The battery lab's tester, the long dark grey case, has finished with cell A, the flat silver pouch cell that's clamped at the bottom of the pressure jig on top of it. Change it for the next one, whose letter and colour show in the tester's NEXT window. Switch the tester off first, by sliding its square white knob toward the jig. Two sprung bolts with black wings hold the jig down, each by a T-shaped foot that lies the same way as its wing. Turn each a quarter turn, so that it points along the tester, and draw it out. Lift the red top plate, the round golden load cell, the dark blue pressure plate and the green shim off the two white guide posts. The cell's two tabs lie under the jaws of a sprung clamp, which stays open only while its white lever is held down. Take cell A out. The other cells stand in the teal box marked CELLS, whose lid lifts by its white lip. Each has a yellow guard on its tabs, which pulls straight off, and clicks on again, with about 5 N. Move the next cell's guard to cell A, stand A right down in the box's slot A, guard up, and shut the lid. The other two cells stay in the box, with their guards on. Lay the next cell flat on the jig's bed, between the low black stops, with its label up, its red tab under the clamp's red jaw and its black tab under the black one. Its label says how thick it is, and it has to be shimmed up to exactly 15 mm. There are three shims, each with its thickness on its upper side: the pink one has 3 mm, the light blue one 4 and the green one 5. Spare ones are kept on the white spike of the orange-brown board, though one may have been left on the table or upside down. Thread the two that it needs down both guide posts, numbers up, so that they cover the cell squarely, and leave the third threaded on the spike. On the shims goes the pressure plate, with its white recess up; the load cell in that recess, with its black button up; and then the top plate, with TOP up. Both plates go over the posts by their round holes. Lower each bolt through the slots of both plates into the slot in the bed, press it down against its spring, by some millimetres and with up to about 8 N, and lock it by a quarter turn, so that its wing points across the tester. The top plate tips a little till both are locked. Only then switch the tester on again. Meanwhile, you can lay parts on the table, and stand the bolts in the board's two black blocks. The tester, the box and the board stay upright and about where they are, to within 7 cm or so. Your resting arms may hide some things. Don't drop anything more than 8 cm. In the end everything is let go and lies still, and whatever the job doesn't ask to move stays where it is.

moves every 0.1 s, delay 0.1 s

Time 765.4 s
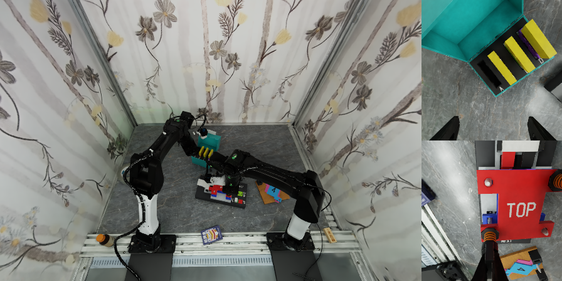C551 R522694331502600500522500598007 L473693392517596521549510414078

R503487498
R503490498
R504494498
R504495498
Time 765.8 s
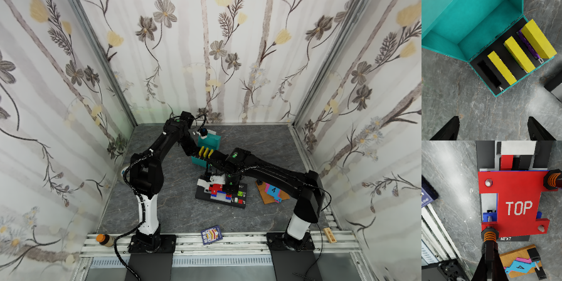C551 R522691331502600500522500598007 L473693392517596521549510414078

R504495498
R504495497
R504495498
R504496498
R504497498
R504498498
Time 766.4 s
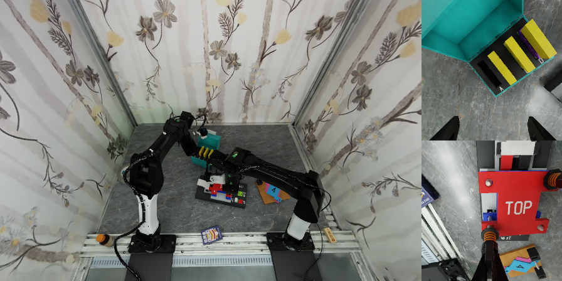C551 R522691331502600500522500598007 L473693392517596521549510414078

R504498498
R504498498
R503498498
R503498498
R503498498
R503498498
R503499498
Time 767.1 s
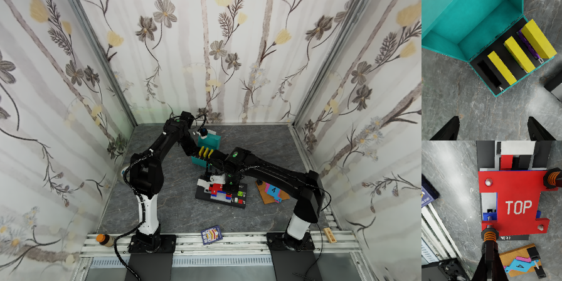C551 R522691331502600500522500598007 L473693392517596521549510414078

R503499498
R502499498
R502500499
hold
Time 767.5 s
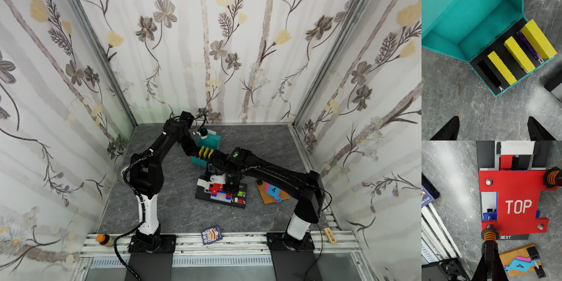C551 R522690331502600500522499598007 L473693392517596521549510414078

hold
R501505499
R501508499
R501509499
R503510499
R504511499
R504508499
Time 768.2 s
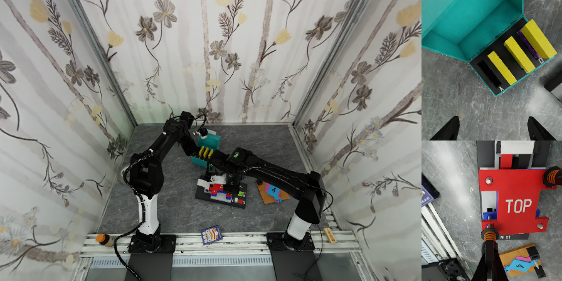C551 R523691331502600501521499598007 L473693392517596521549510414078

R503504499
R500501500
R500499500
hold
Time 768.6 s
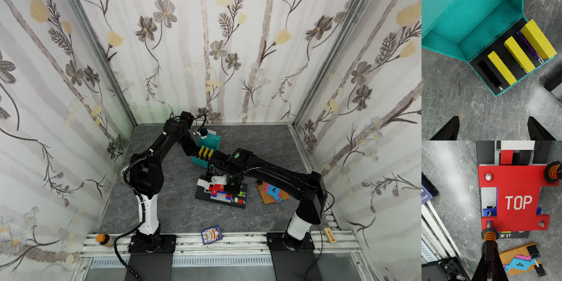C551 R523690330502600501521499598007 L473693392517596521549510414078

hold
hold
hold
R498501501
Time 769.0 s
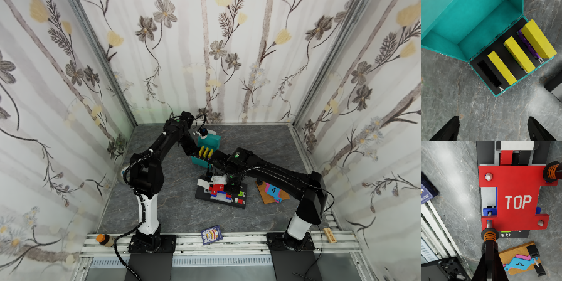C551 R523690330502600501521499598007 L473693392517596521549510414078

R498502500
R499502500
R499503500
R499503500
R500503500
R499503500
R499503500
R499502500
R499500499
R499497499
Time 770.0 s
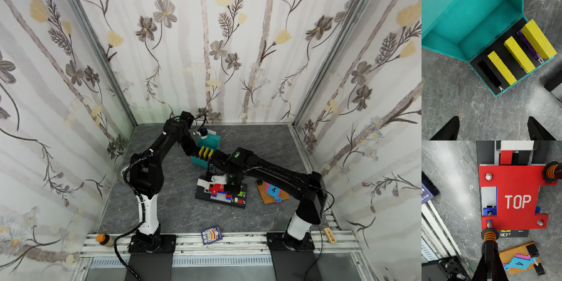C551 R523690330502600501521499598007 L473693392517596521549510414078

R500493499
R500490499
R499490499
R499492499
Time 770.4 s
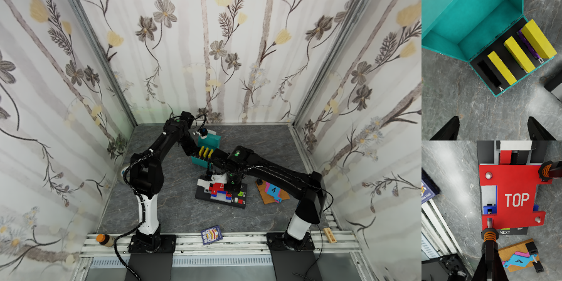C551 R524687330503600501521499598007 L473693392517596521549510414078

R498493499
R498493499
R498493499
R498493499
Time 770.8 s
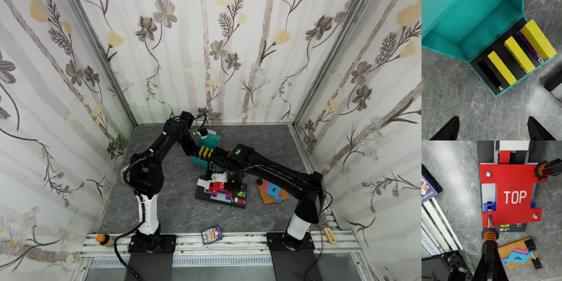C551 R524684330503600501521499598007 L473693392517596521549510414078

R498495499
R498498499
R498500500
R498500500
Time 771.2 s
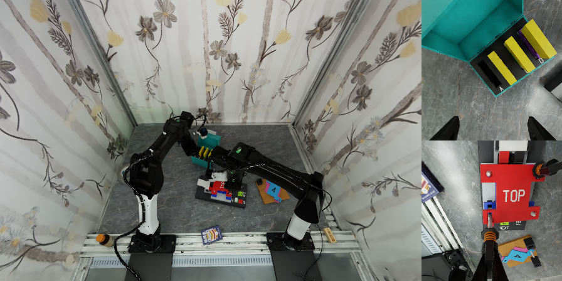C551 R524683330503600501521499598007 L473693392517596521549510414078

R498500500
R498500500
R498500500
R498500500
R498500499
R498500499
R498500500
R498500500
R498500499
R498505499
R498508500
R498509500
R497510500
R496510500
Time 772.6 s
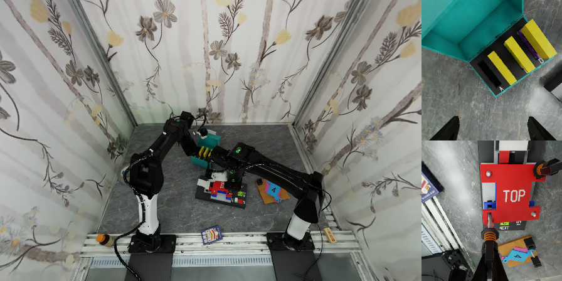C551 R524683330503600500522499598007 L473693392517596521549510414078

R496506500
R496503500
R496500500
R496498500
R496497500
R496498500
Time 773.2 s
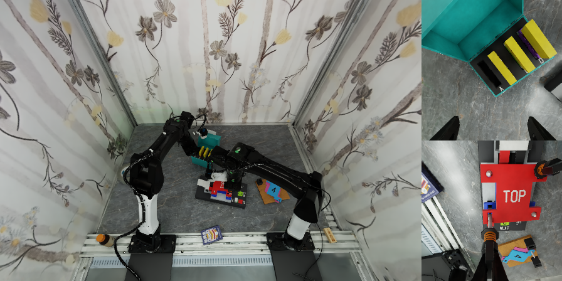C551 R524683330504600500521499598007 L473693392517596521549510414078

R496499500
R496500500
R496500500
R496500500
R496500500
R497501500
R497500500
R497500500
R497500500
R497500500
R497500500
R497500500
R498500500
